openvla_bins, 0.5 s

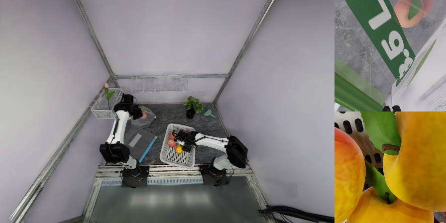R 171 305 829, 4 51 86, 35 -81 46, 68. L -218 18 785, 24 16 96, -36 -90 24, 1. Camera 884, 0 -64 -77

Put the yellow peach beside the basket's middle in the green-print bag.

122 73 59 130 125 133 146 128 128 128 128 128 128 0
